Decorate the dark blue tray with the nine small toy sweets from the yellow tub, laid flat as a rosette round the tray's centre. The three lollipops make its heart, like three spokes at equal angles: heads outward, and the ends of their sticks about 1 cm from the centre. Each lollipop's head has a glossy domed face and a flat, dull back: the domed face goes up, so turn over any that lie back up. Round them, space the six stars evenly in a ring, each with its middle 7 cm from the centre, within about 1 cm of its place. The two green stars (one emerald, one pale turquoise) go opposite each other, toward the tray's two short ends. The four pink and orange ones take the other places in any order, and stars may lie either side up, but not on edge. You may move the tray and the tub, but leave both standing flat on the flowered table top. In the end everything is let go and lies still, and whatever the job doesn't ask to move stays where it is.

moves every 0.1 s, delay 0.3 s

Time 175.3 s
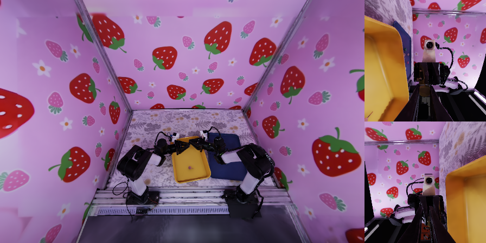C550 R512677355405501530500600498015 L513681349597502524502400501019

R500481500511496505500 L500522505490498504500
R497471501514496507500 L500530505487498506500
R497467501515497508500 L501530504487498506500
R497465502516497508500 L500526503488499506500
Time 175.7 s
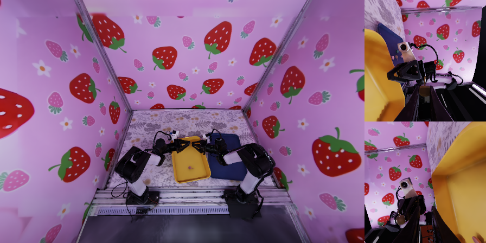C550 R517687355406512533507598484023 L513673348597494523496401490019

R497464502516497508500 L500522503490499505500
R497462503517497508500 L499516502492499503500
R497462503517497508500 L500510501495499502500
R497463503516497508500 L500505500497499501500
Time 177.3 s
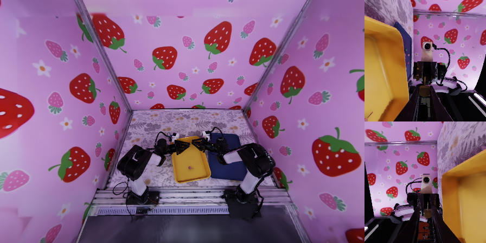C550 R516679355405501530501600498023 L513682350597502525502400503019

R500503500 L500497499
R500503500 L500497500
R500503500 L500498500
R500503500 L500498500
R500502500 L500498500
L500498500
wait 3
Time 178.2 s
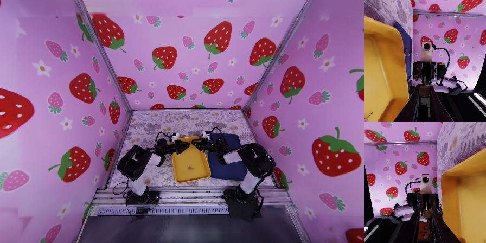C550 R516680355405502530501600497023 L513681350597502525502400502019

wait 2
R498500501
R496500502
R494500504
R492500505
R490501504
R488504502
R490506502
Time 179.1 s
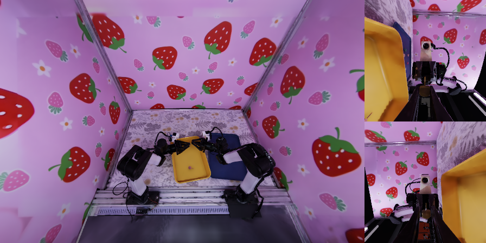C550 R516679355405502530501600497023 L513681350597502525501400502019

R491507503
R494508504
R495509504
R496509504
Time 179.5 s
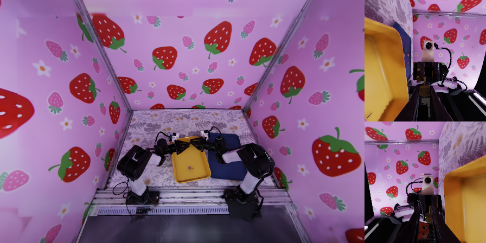C550 R513677355404501530500600499023 L513681350597502525501400502019

R496509503
R496509503
R496509502
R497507502
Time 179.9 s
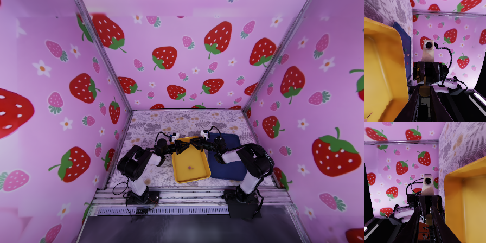C550 R513678355405501530500600498023 L513681350597502525501400502019

R499504501
hold
hold
hold
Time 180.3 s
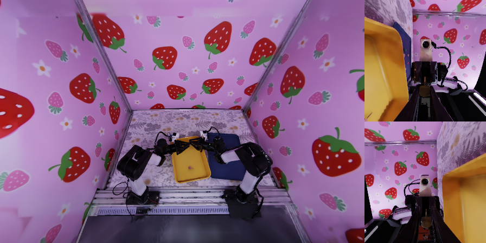C550 R512680356405502530501600497023 L513681350597502525501400502019

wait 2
R500499500501500501495
R500499500501500501495
R500498500501500501492
R500497500501500501492
R500497500501500501492
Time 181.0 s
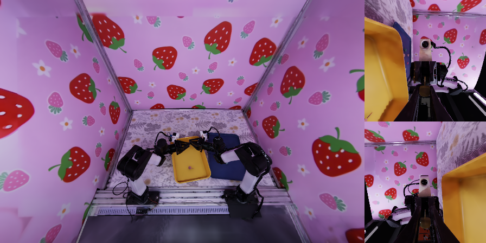C550 R512680356405503531502600496020 L513681350597502525501400502019

R500497500501500501494
R500498500501500500495
R500499500500500500495
hold
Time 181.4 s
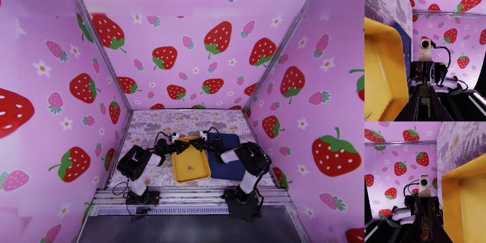C550 R512680356405502531501600497008 L513681350597502525501400502019

hold
hold
hold
R500500500500500500506
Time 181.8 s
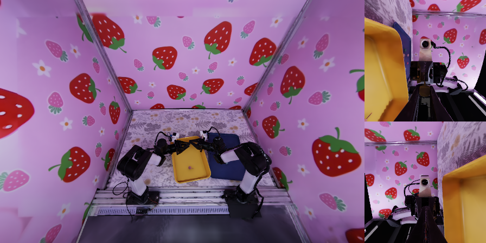C550 R512680356405502531501600497002 L513681350597502525501400501019

hold
hold
hold
L500501500500500500514
L500500500500500500514
L500500500500500500509
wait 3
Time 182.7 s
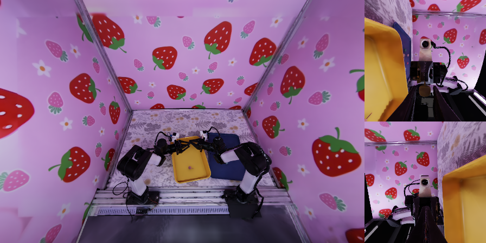C550 R512680356405502531501600497002 L513681350597502525501400501032

R510500497 L496500499
R520500494 L492500498
R539502489496500492500 L487500495506501506500
R556503484493500485500 L482499492512501511500
R564504483489500476500 L482500487520503518500
R564517481483499468500 L484507482523505524500
R563537478473500460500 L490517477525508530500
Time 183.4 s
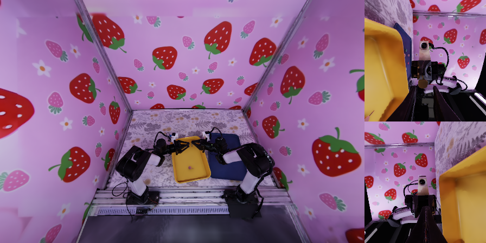C550 R518680356406506533504600495002 L511680349597503526503400499032

R568547476467502455500 L494523475526510534500
R579546471464507449500 L498524476528513536500
R589541467465511445500 L501522476529515538500
R595541463466515441500 L501523475530519540500
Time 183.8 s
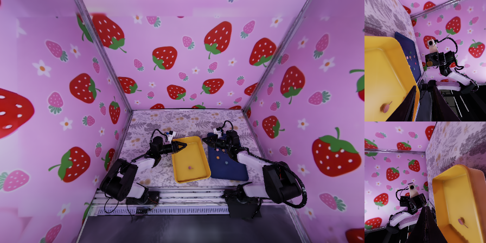C550 R535676357411527538525596491002 L507676345596515526522406472032

R597545459466517439500 L499523474530521541500
R589557457468519441500 L496523475529524542500
R577564459472520446500 L495523474527527542500
R561567467478521451500 L494524474525530542500
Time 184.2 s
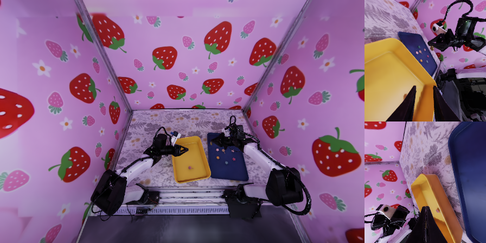C550 R554683358436567539558575467002 L508678338590538520542431441032

R547565474483521455500 L493527475522532542500
R535556480488521462500 L491532477517533542500
R529544489494520467500 L489533479514533541500
R524531494499516478500 L488532482511533538500
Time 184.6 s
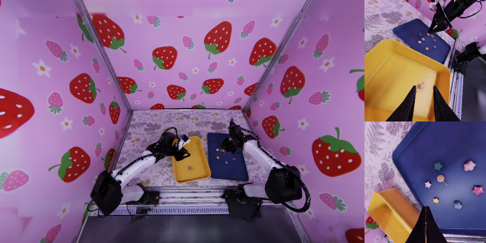C550 R572699351484595528577530444002 L511680331576563514541469414032

R520524495500512486500 L488531483509532536500
R517518493500509492500 L490541486505530533500
R512515493499506494500 L492549489503528531500
R510513491497504495500 L493551492501521523500
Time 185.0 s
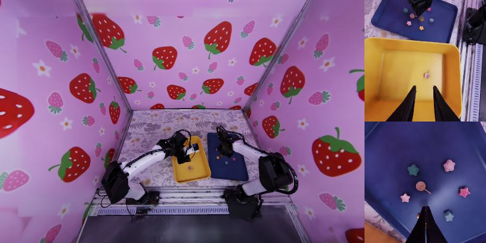C550 R577713349514597522574504433002 L512687326552585505517495402032

R509511490496504496500 L494546494500514516500
R509509488496503496500 L496534496500508509500
R509508487496503497500 L498530496500505505500
R509508486495503496500 L498526496499503504500
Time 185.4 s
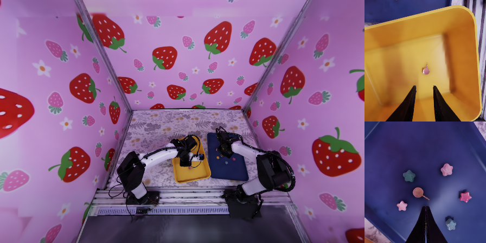C550 R579715350518595524572504430002 L512700324529596498492500400032

R509508486495503496500 L498521496498502504500
R507506488496502497500 L498515496498502503500
R506505490496501498500 L497512495498502503500
R504503492497501498500 L495511494497502504500
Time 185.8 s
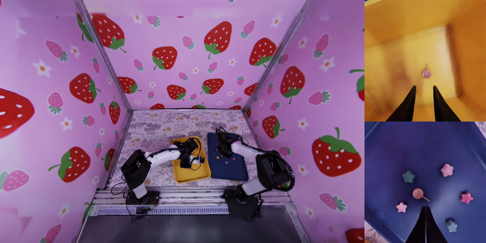C550 R579716350519595524571504430002 L512707324525597498488501401032

R502501496 L495510493497501504500
R501501498 L495510493497501504500
L494510493497501505500
L494509494497501504500
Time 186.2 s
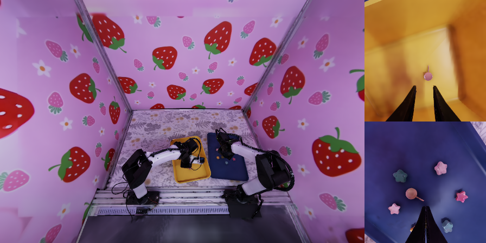C550 R581717348521595521570500428002 L512708324526596499487503401032

L495507495497501504500
L495504496498500503500
L497501497
L499499498
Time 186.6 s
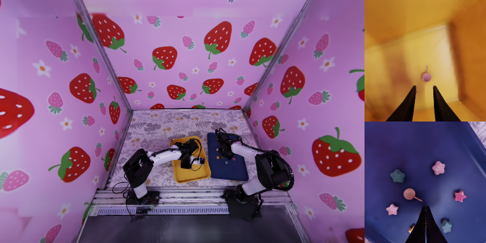C550 R581717348522595520569499428002 L512710324524597498486501401032

L499499499
hold
hold
hold
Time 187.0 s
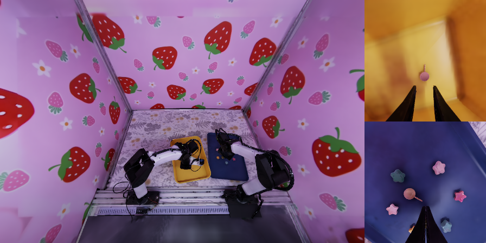C550 R581717348522595521570499428002 L511710323522597496486499401032

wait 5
R500503500 L503503501
R499507500 L506507501
R499507500 L507511501
R499504502 L507515500
R499500504 L507517500
R499499504 L506517500
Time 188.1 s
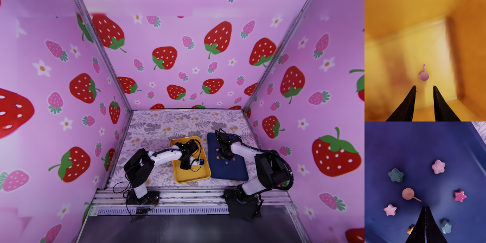C550 R581718347522596519570498428002 L511711323522598496486499401032

R499499504 L506516501
R499499504 L506515501
R499500503501500501514 L505512501
R499500502501500501513 L504510501
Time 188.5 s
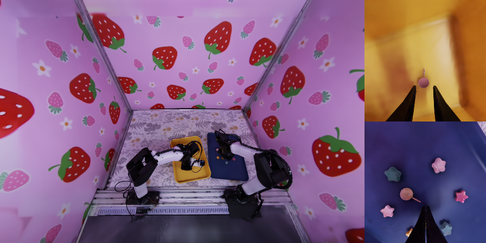C550 R581719347522596519570498428002 L512715322521598496486499401032

R500500501500500501509 L503508501
L503506500
R500496499 L502506500
R499492499 L501506500
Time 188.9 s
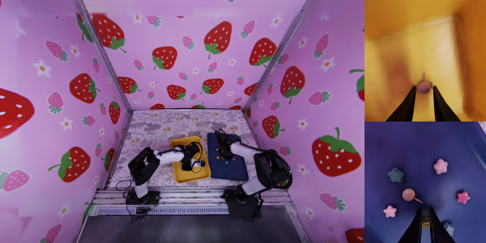C550 R581719348522595521570499428014 L513717322522598496486499401032

R499482499 L501506500
R499472500 L501505499
R497462502501493508500 L501503499500500500495
R496457502502486514500 L501502500500500500495
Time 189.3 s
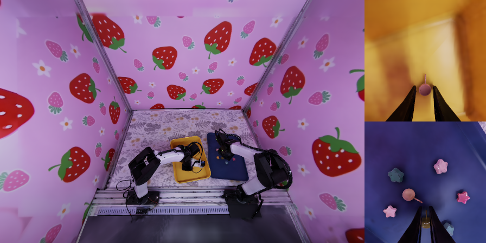C550 R581719347522595520570499428014 L514718323522597496486499401032

R495458498503477523500 L500503499499500500494
R492460497503469528500 L500502498
R486461497507462533500 L499502498
R480461497511458536500 L499502497
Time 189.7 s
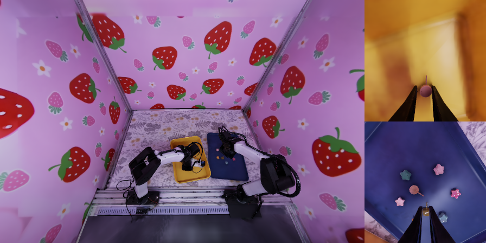C550 R581710348514596523573505432014 L514718323522597497486500401028

R476458497516456538500 L499502497499501500495
R472454498521457539500 L499502497499501500495
R471453498524461536500 L499502497498501500494
R472454498525465534500 L498502497498501501494
